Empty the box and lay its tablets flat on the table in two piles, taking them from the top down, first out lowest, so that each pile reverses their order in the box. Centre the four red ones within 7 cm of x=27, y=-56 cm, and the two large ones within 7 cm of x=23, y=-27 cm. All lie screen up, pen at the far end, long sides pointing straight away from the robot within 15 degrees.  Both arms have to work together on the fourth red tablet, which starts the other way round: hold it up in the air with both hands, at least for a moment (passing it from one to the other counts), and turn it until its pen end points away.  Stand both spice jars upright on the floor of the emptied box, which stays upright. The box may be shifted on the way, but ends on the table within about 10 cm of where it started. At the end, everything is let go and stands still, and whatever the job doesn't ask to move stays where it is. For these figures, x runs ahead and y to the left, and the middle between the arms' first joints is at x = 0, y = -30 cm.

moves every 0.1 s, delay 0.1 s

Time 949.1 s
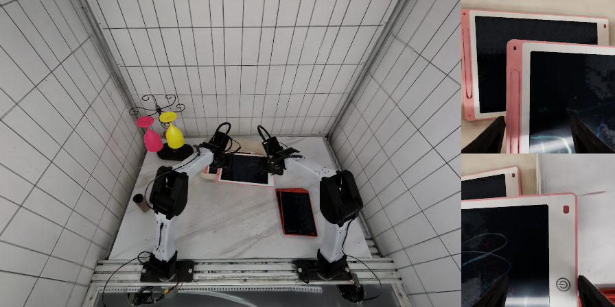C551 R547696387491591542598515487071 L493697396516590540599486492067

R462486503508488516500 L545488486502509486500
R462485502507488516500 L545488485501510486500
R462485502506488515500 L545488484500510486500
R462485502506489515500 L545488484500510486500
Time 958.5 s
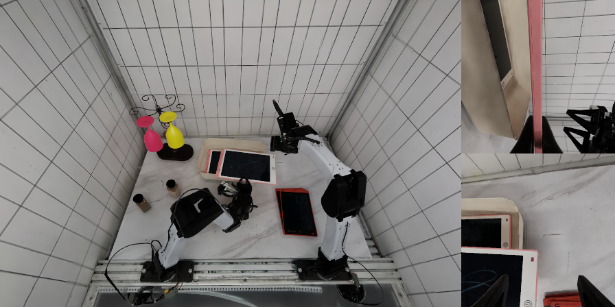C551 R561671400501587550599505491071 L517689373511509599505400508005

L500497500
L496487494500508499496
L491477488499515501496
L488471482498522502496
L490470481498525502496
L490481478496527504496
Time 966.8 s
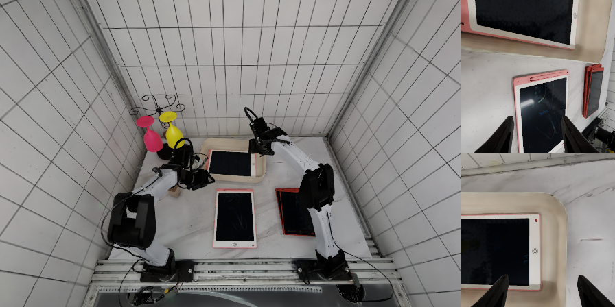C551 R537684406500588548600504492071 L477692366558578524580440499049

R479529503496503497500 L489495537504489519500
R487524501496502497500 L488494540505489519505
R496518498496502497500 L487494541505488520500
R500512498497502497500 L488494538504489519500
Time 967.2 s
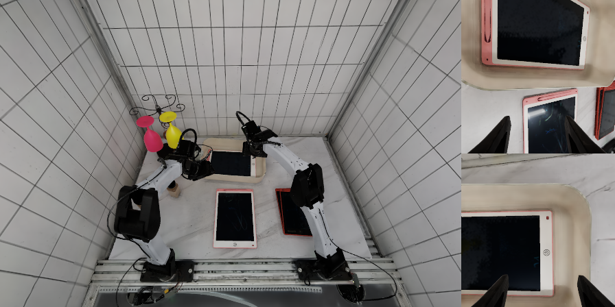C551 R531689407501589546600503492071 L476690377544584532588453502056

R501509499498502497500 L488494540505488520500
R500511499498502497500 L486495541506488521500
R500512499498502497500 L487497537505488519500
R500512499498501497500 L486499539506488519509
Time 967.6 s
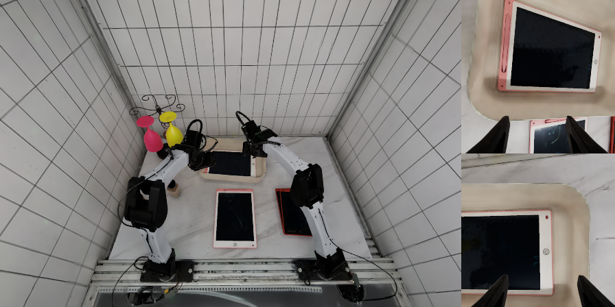C551 R531688407501589546600503491071 L475687390528588539594467506057

R500512499498501498500 L486500537506488519509
R500513499498501498500 L486500537506489518505
R499513499498501498500 L488500527505491515500
R499513499498501498500 L488502521504491513505
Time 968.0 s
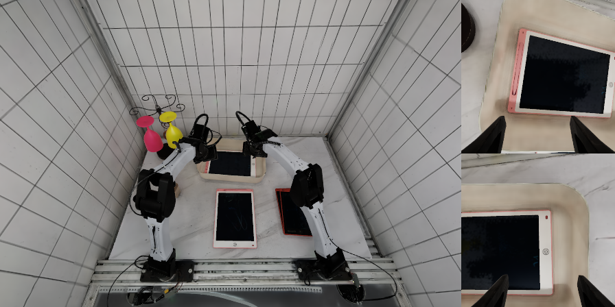C551 R531688407501589546600503491071 L474688400513589544598480510066

R500513499498501498500 L489504518504491512505
R500513499498501498500 L491505519505492512500
R499513499498501498500 L492505518505493511500
R499513499498501498500 L493503517505493509500
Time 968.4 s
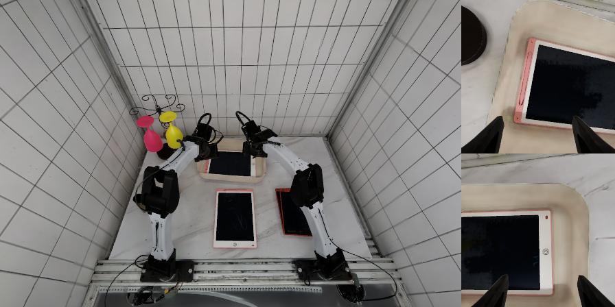C551 R531688407501589546600503491071 L472690404504589546598489514070

R499513499498501497500 L493499518506493508500
R500513499498501498500 L494498518506494508500
R499513499498501498500 L495498518506494508500
R499513499498501498500 L495498518506494507500
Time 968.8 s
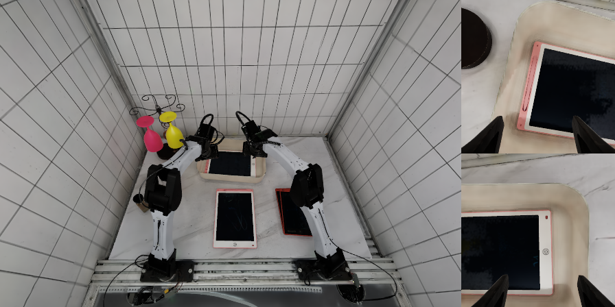C551 R531688407502589546600503491071 L471692406498588547599494516070

R499513499498501498500 L495497514506495506500
R499513499498501498500 L495496512505495505500
R499513499498501498500 L496495510505495504500
R500512499498501497500 L496495510505495504500
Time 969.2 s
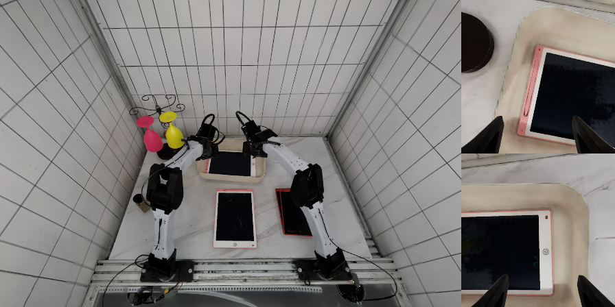C551 R531689407502589546600503491071 L471693408495588547599496517070

R499511499498501498500 L497495509505496504500
R499506499 L497495509504496503500
L497495509504496503500
R499498500 L497495509504496503500
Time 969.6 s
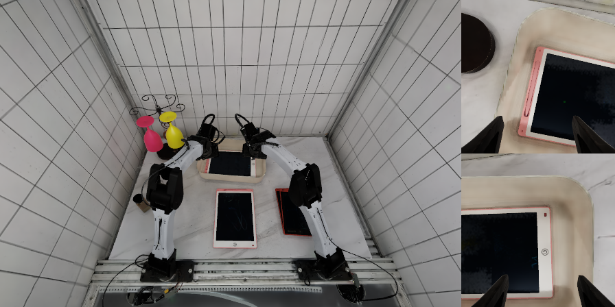C551 R531692407503590544599501490071 L471693408495588548598497517070

R499498500 L497496509504496503500
L497496508504496503500
L497496508504496503500
L497496508504496503500
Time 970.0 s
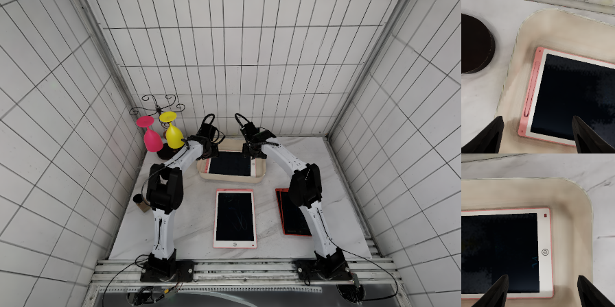C551 R531691407503590544599501490071 L471693408495588548598496517070

L497496508504496503500
L497496508504496503500
L498496508504496503500
L499497506503497502500
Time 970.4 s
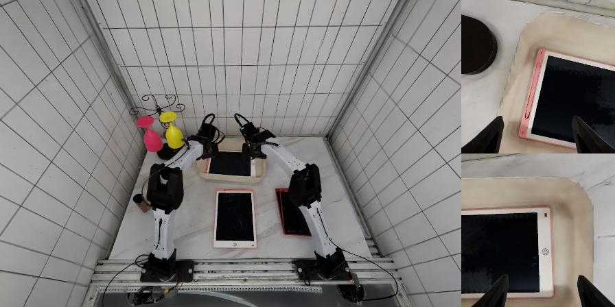C551 R531692406504590544599501490071 L470692409492587549598498519070

L499498504
L498499502
L499499502
L499499502
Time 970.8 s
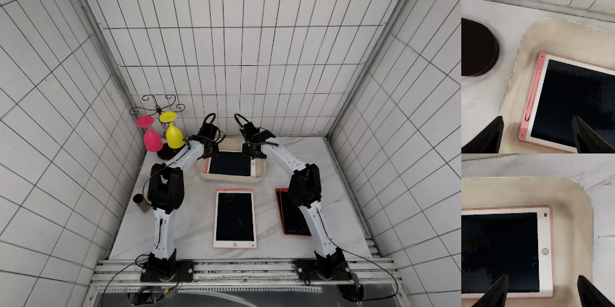C551 R531692406504590544599501490071 L470692410491586551598498520070

L499499502
L499499502
L499499502
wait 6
R501511503 L501512507
R501522507 L503523513
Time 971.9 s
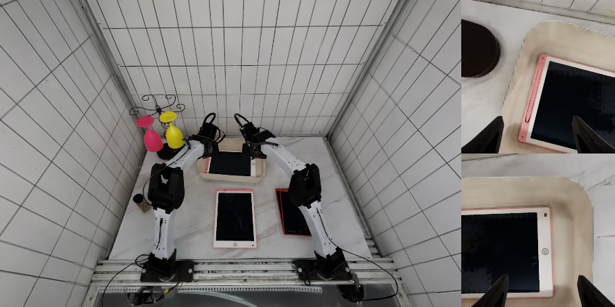C551 R531692407504590544599501490071 L470692411491586551598499520070

R501533511 L504533519
R503542512 L504537521
R504546509 L500535516
R504544506 L497533511
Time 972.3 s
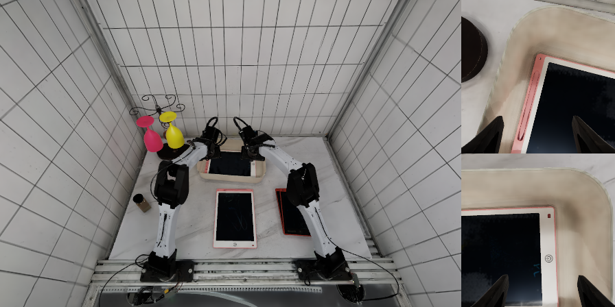C551 R530700408504590544599501490071 L471703415490587549598500521070

R503537505 L497528505
R502531506 L495530502
R502527504501499501500 L495531498498501500500
R504526500499498500500 L495531494496502501500
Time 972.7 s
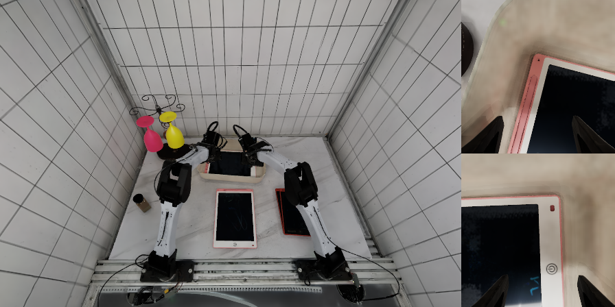C551 R530712408504590543599500490071 L471712417490586551598498521070

R505526497497498499500 L495530490495502501500
R506528495496498499500 L495532487493502501500
R506523495496498501500 L496530484493510500500
R507523493495499503500 L498527482492517498500
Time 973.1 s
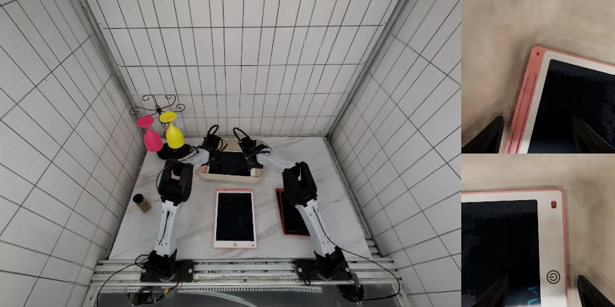C551 R530715409504590544599501490071 L472717418491586551598498520070

R508525491494499504500 L500525477491524497500
R509525488493499504500 L501525472489528497500
R500522488494497505500 L510523471489525497500
R490519488494495506500 L519521470489520496500
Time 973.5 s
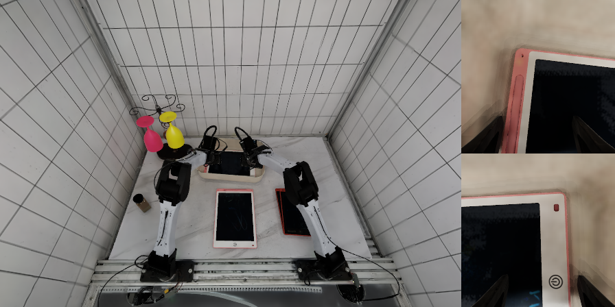C551 R529716410499589546599506490071 L473717419502584554600495503070

R481515488495494506500 L527520470489517495500
R476512489496493507500 L534519470489515494500
R468510491497492509500 L542517469489516492500
R460507492498491511500 L549516469490516491500
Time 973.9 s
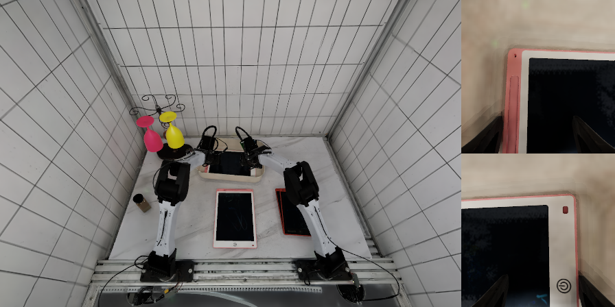C551 R528716410496589546599509491071 L474717418507584554600494496071

R458503494499491512500 L551512471491517490500
R455498496501491513500 L553508472492517490500
R456482498502491515500 L552492475493517488500
R457466500503491516500 L552475477494516487500
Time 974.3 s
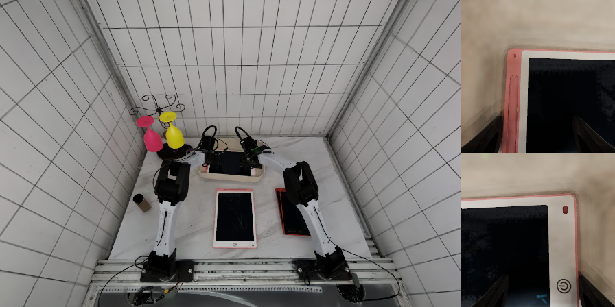C551 R528716410497589545599508490071 L474717418507584554600494496071

R457450502504491518500 L551459480495516485500
R457435506507491520500 L551443485498516483500
R456440508508491520500 L550446487500516484500
R457428506509491521500 L551433485500516482500
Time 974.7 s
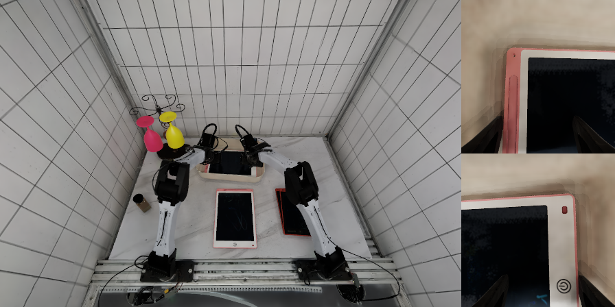C551 R529712410497590543599508490071 L475713417508586550600493496071

R456435502508490521500 L551442485501516482500
R456441501508490520500 L551450486501515482500
R457428499508490521500 L551439485502515481500
R457433499508490520500 L551445486502515481500
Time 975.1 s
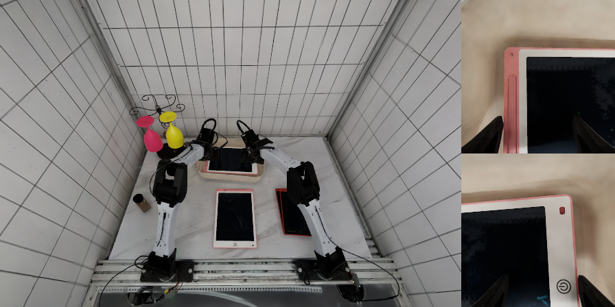C551 R529707411495590543599510489071 L475707416509587548600493495071

R456436501509490520500 L551448488503515481500
R457426499509490521500 L551437486503515480500
R456432498509490521500 L551444486502515481500
R456436499509490521500 L550449487502515481500
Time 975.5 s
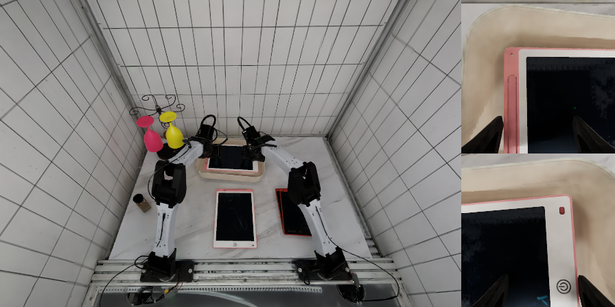C551 R529701411495590543599511489071 L476700416510587548599491495071

R457427497509489522500 L550438484502514480500
R456433496508489521500 L550446483501514481500
R455437498508489521500 L550450484502514481500
R464441487508489520500 L556453475502515482500
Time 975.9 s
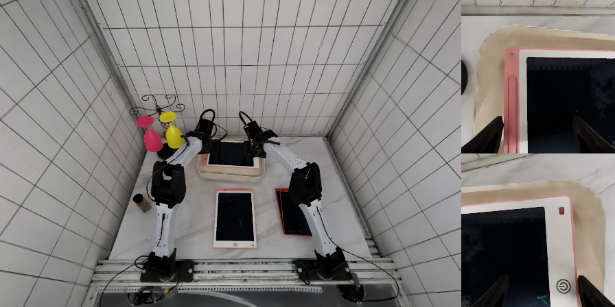C551 R530693411493590544598513489071 L476693417512587549599489495071

R464449485507489520500 L556460473501515482500
R472445477507489519500 L563456466502515483500
R469446487510490519500 L560461469502514484500
R468450490510490519500 L558465469501514484500
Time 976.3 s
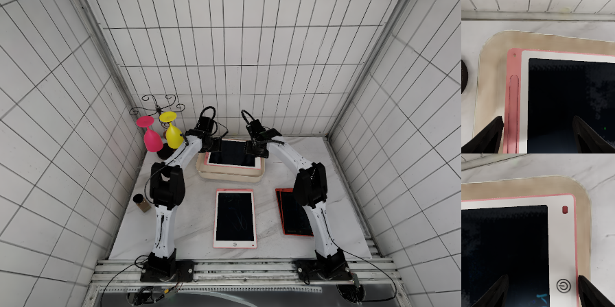C551 R533688405492591542598514488071 L480686414514586549599487494071

R472457486510490519500 L561473465501513485500
R478465478510489519500 L565480457500513485500
R475464482510489519500 L562480461501513486500
R473460490512490519500 L560476468504512485500
